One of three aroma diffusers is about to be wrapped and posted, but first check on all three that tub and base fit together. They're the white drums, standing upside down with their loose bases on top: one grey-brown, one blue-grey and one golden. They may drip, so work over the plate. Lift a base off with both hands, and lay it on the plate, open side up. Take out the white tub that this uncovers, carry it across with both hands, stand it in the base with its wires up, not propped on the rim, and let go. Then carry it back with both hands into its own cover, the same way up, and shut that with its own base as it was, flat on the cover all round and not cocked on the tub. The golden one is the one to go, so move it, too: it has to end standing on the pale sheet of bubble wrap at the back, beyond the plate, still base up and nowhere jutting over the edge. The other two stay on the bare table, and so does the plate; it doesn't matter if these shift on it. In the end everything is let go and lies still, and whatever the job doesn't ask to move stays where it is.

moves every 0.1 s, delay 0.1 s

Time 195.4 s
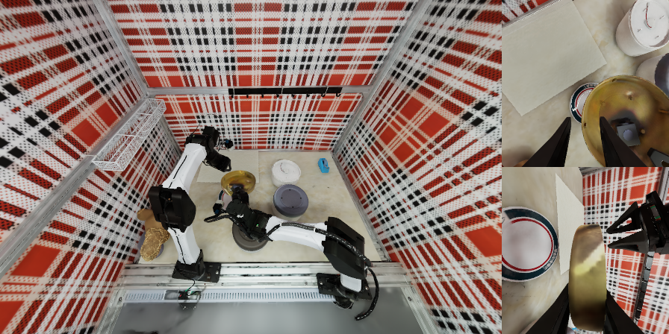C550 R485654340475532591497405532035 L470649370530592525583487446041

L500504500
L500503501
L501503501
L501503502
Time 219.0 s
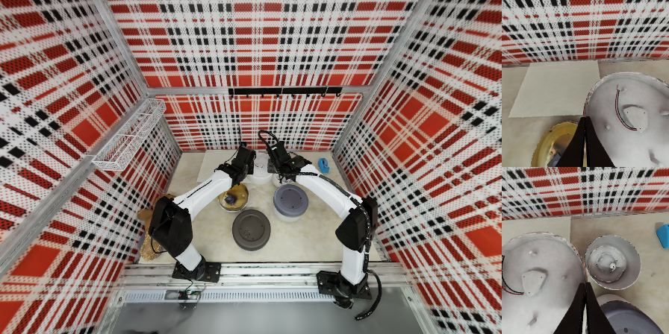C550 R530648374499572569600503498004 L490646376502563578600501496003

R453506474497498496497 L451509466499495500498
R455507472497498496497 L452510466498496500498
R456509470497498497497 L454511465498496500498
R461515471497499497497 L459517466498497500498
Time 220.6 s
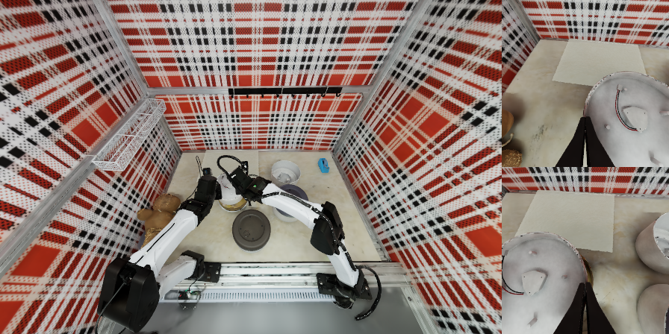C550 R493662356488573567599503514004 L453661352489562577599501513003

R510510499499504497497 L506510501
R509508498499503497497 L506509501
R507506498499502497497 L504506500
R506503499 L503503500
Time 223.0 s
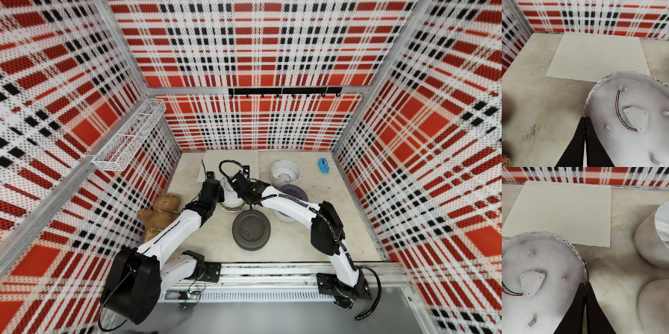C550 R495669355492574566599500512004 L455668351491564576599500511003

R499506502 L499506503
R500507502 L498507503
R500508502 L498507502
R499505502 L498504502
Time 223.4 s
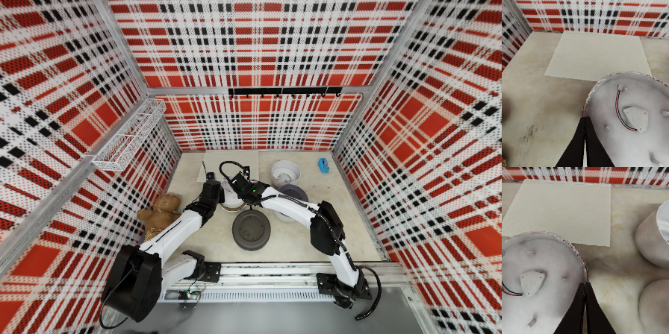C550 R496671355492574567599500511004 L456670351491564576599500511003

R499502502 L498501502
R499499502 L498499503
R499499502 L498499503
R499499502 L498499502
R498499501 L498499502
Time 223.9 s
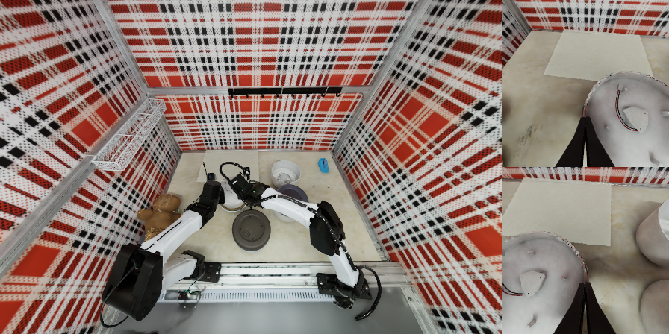C550 R496672355492574567599500511004 L456671351491564576599500511003

R498500501 L498499502
L498499502
L498498502
R499498501 L498498501
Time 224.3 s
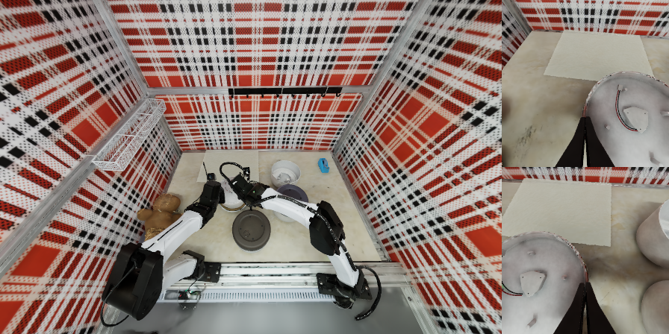C550 R496672355492574567599500511003 L456671352491564577599500511003

hold
hold
hold
R500505500 L500505501
R500511501 L501510501
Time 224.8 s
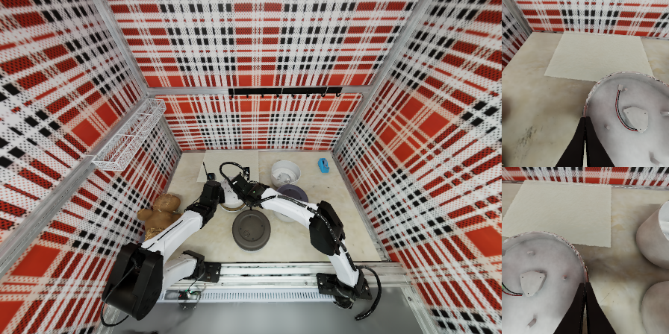C550 R495672355492573568599500511003 L456671352491563577599501512003

R500511500 L501511500
R500508499 L500508499
R499505499499499500521 L499505499499500500522
R499504498498499499521 L499504498499500500522
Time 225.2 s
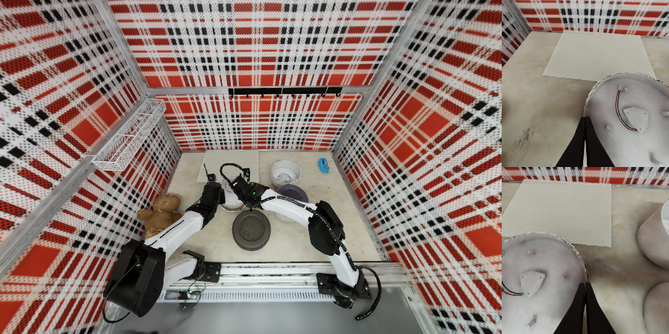C550 R496674355492572568599500512006 L456673352491562578599501511004

R500498498498500500516 L499499497498500500516
R500492498 L498494497
R499485499498502502500 L498488497498498499500
R497478500499501503500 L498480499499497498500
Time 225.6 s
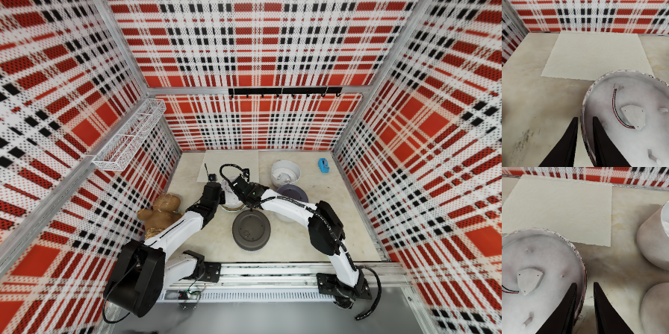C550 R496674355493573568599497513023 L456673352493563578600502508022

R496480500499501504500 L498482500500497498500
R498488499499502503500 L498489499499497498500
R499493498498502502500 L497498497498497499500
R499493499499502503500 L497499497498497499500
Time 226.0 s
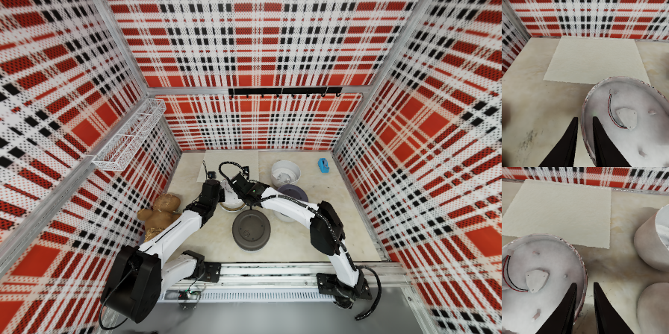C550 R496671355493573568599497513023 L457668352493562578600501508022

R498493500499502503500 L498498498499497498500
R498494500499502503500 L498498498499497498500
R498494500499501503500 L498497499499497498500
R498497499499501503500 L498496500
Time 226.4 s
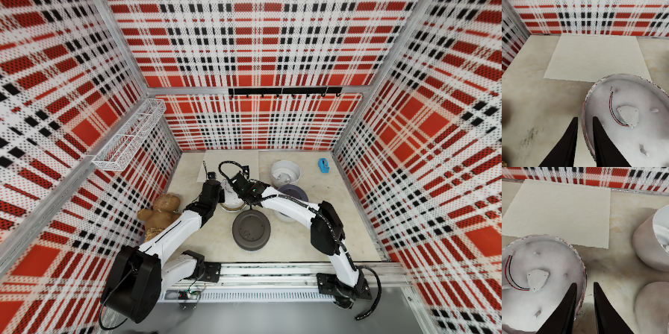C550 R496669355493573568599498513023 L456669352493563577600502508022

R499501498 L499497501
R499502498 L499499500
R499501499 L498500500
hold
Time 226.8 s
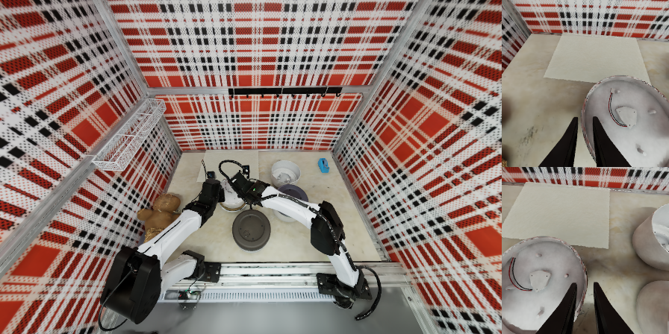C550 R496669355493573568599499512023 L456668352492564577600500510022

hold
hold
hold
hold
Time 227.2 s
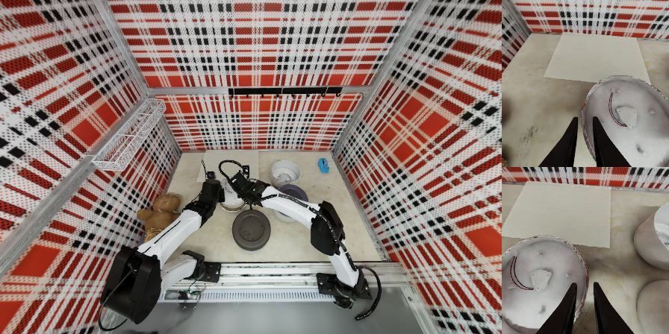C550 R495669355492574567599500512023 L456668352492564577599500510022

R500501502 L499500503
R500502505 L498500506
R500506507501500501500 L498505509501500501500
R500509510 L498509511
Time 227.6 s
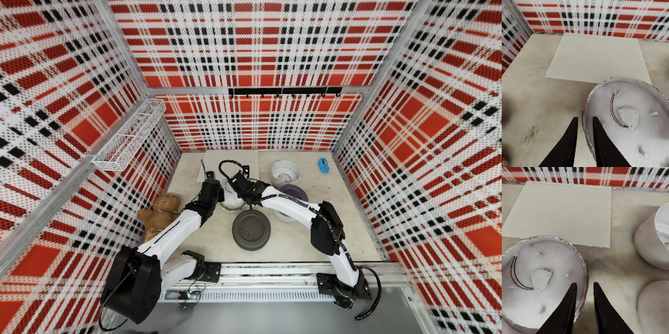C550 R495669355492574567599500512023 L455668352491563577599500511022

R499515509 L500516509
R499520506 L501518505
R499524502 L502518502499502502500
R500525500 L502521498498502502500
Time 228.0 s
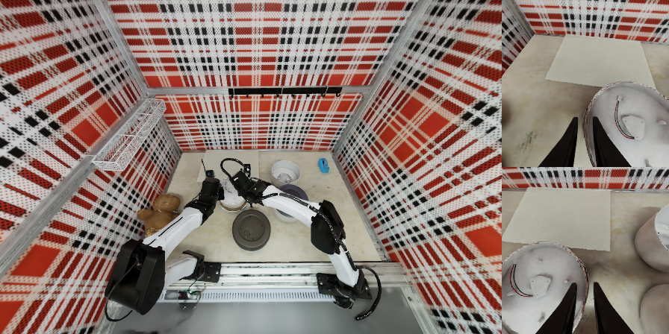C550 R496669357491573568599503511023 L455669355490562578599499513022

R500521501 L502518498497502502500
R499518501 L501516497498502502500
R499514501 L502513497498502502500
R499514501 L501513496498502502500
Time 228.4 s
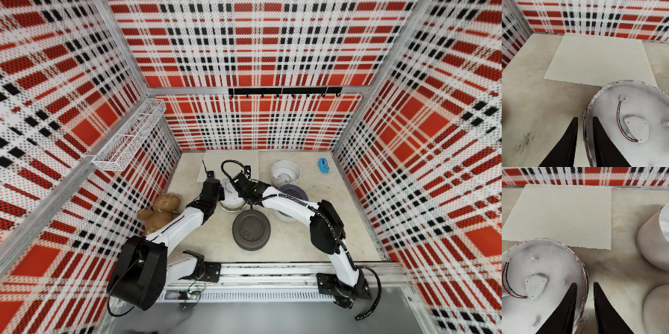C550 R496671357490573568599503511023 L455671355490562578599499513022

R500515500499499497500 L501514496497502502500
R500515501499499497500 L501514496497502502500
R500515500499499497500 L501512496497502502500
R501514500498500497500 L501507498
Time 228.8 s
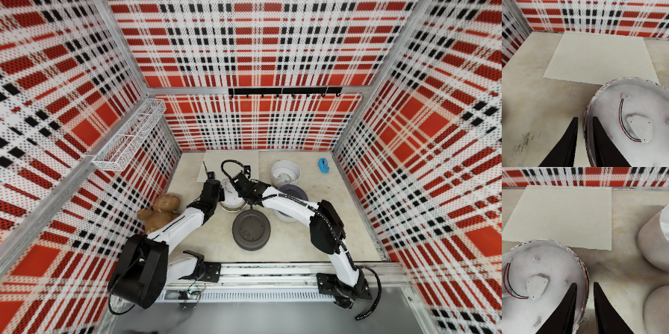C550 R495672358490572568599503511023 L455673355490563577599501512022

R501512500 L501502499
R501507500
hold
R501496500
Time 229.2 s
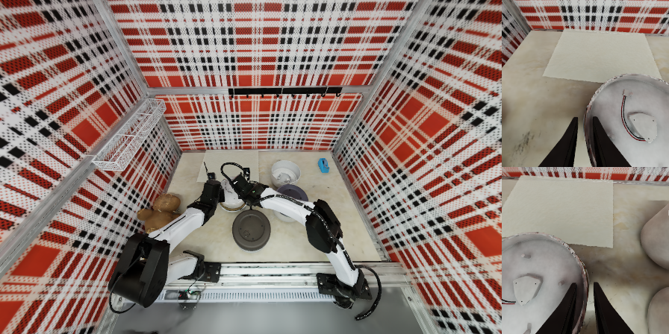C550 R495676357492574567599501512023 L454674354490564576599502512022

R501496500
R501496500
R500495500
R500495501
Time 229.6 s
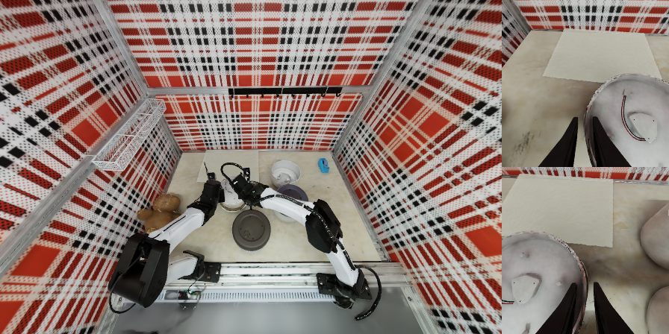C550 R496676357492574567599500512023 L454674354490564576599502512022

R499495501
R499495501
R499496501
R500497501
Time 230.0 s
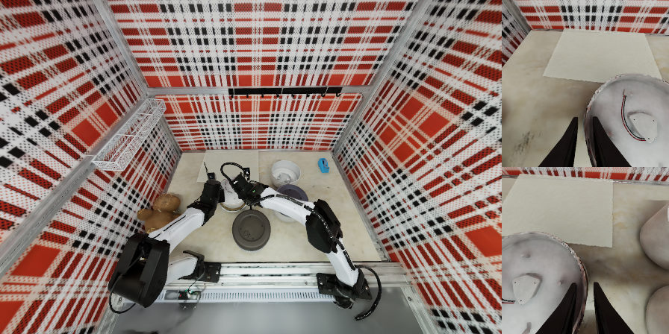C550 R496676357492574567599500512023 L455674354490564576599502511022

R500497501
R500498500
R500498500
hold
R500498500
R500498500501500500476 L500500500500500500477
R500498500501500500476 L500500500500500500477
R499498500501500500492 L500500500500500500491
R502499501
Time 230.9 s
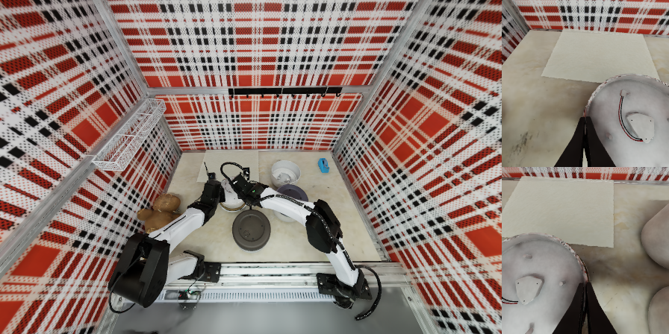C550 R495675357491574567599501511005 L455674354491564577599501511004

R502499501
R502499501
R502499501
R502499501
R502499501
R502499500
R502499501
R502499501
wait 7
R502491499 L499492498
R502482498499500499496 L499484497498500500497
R501472498 L499473498499500500497
R501463500500500500496 L500463500501500500497
R501472500 L500472500
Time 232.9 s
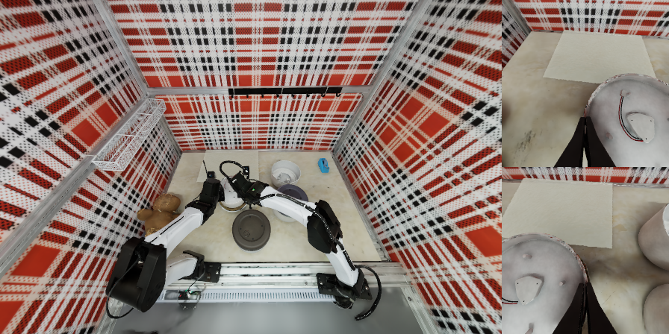C550 R495671357492574567599500511005 L455670354491564576599501511004

R501484499 L501484499
R501493498 L501492499
R501494498 L501494499
R501494499 L501493499
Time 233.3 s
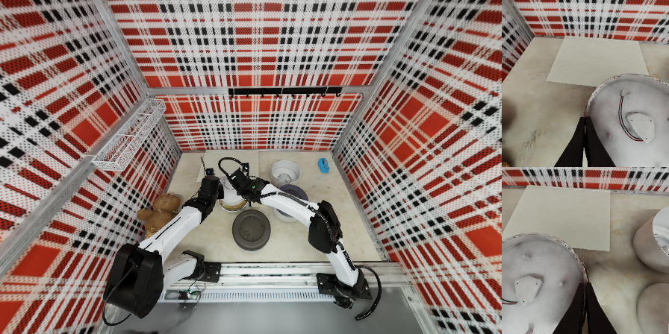C550 R495667357492574567599500511005 L455666355491563577599501511004

R501494499 L501493499
R501494499 L500494499
R501496499 L500495500
R501497499 L499496500
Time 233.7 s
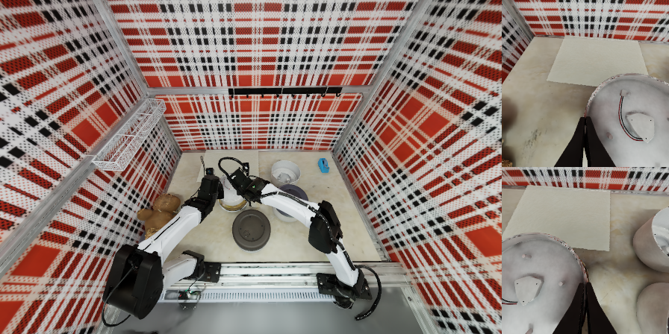C550 R495667357492574567599500511005 L455665354491564576599501511004

R500498500 L500497501
L499498501
hold
hold
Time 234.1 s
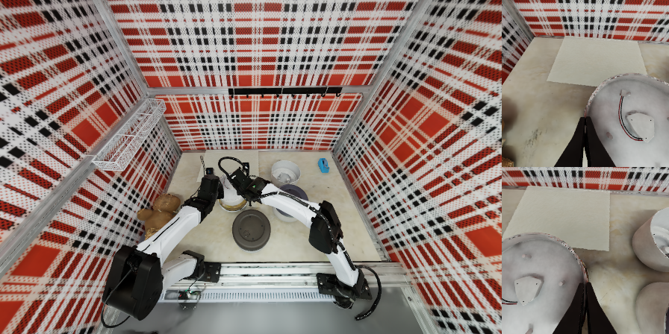C550 R495666357492574567599500511005 L455665354491564576599501511004

hold
R500495500 L500496500
R501491499499500500496 L499492500499499500497
R504482500 L501482502
R507475502 L503475504
R514471506499501500496 L512471509499500500497
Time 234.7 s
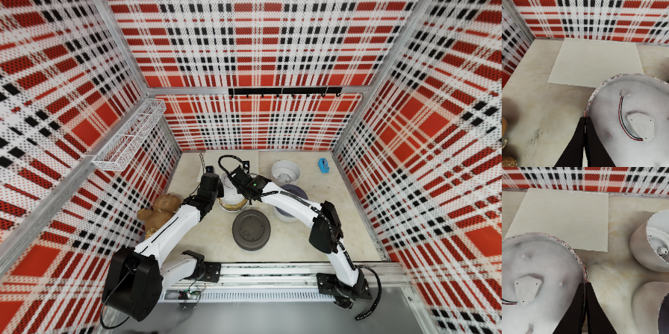C550 R496662357493574567599500511005 L456661355491564576599501510004

R521470510499502500496 L519470515499501500497
R534476516498503500496 L532476524499502499497
R542483520498504500496 L541484529499503499497
R549494522498505499496 L548495532498504498497
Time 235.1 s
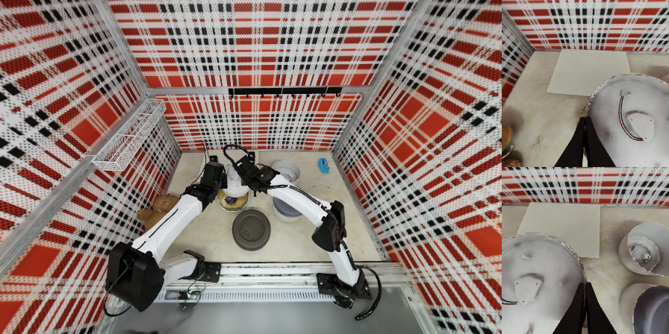C550 R503651362494573568600501507005 L463649361493563578600502507004

R550501523498505500496 L550502532498505499497
R551507522498505501496 L551506532498505499497
R550507523499504501496 L552507531499505500497
R550506523500504501496 L553505531499505500497
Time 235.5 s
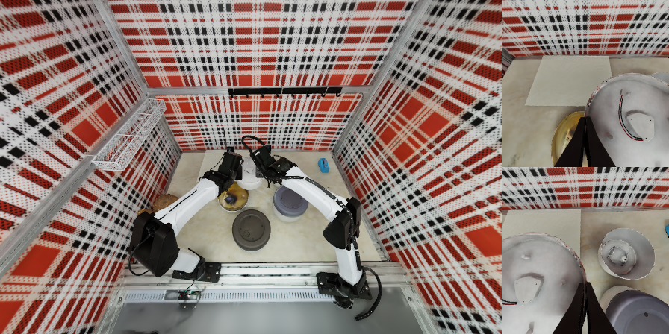C550 R521649369501574567600500499005 L481648371501564577600501499004

R550505523501504502496 L553504530499505500497
R550505522501504502496 L554504529499505501497
R550506521501504501496 L554506527499505501497
R550507521501504501496 L554507526498505500497
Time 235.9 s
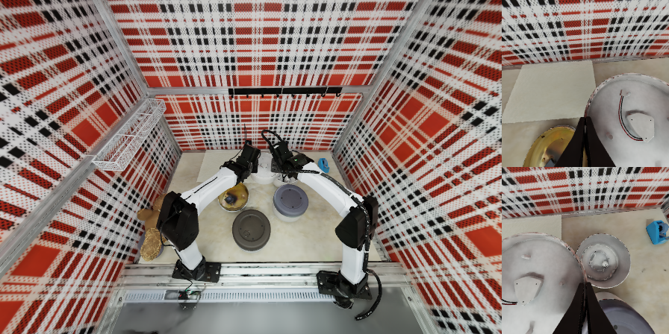C550 R540648376506574567600500490005 L501647381507563577600501490004

R550508520500504501496 L554509524498505501497
R550508518500504501496 L554510523498505501497
R549508517501504501496 L553510521498505501497
R542510514501503501496 L546511518498504501497
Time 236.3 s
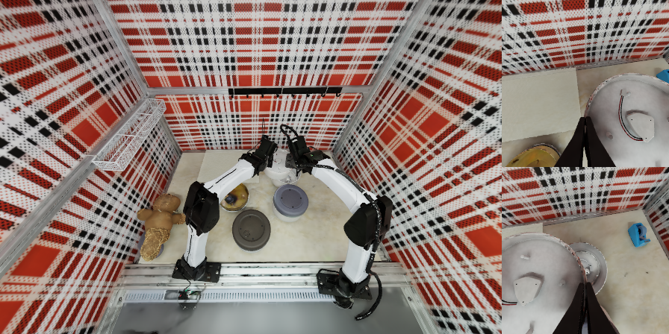C550 R559648381512574566598500482004 L520647389513563577599501483004

R535510513501502501496 L539512515498504501497
R522514511501501501496 L526515511
R514518509 L518518509498501500497
R505519507 L508520506
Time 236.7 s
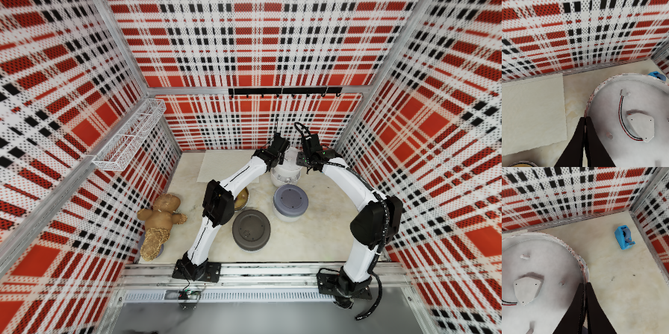C550 R571648384515574565597500478004 L532647394516563576598501478004

R501518506 L504519505
R498513507 L501514505
R498511507 L501513505
R498511507 L501513505
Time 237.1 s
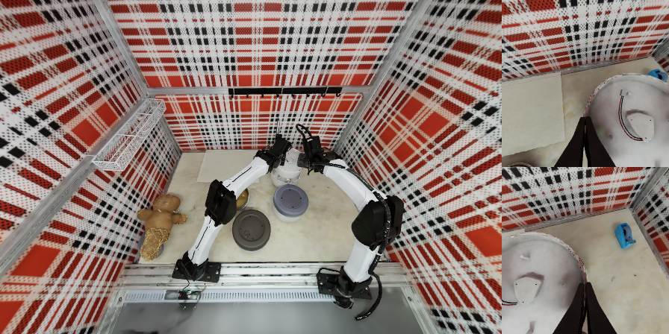C550 R573651384515575565597501477004 L534649394516563576597502478004

R498511506 L501513505
R498511506 L501513505
R498511506 L501513505
R498509506 L501512505
R498506505 L501509504
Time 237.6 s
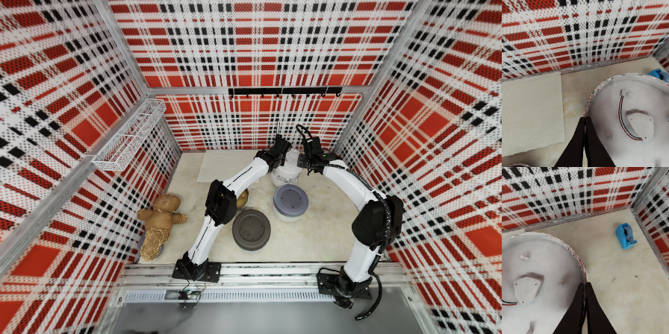C550 R573652384514574565597501478004 L534650394516563576598502478004

R497505504 L500507503
R497505503 L499507502
R496505502 L498508502
R496505502 L498507501
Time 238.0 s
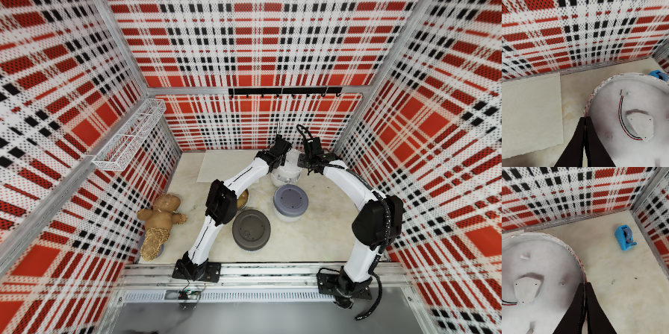C550 R574652385514573566598501478004 L535651395516563576598501478004

R496504501 L498506501
R496502500 L498504500
R497500500 L498501500
R497499500
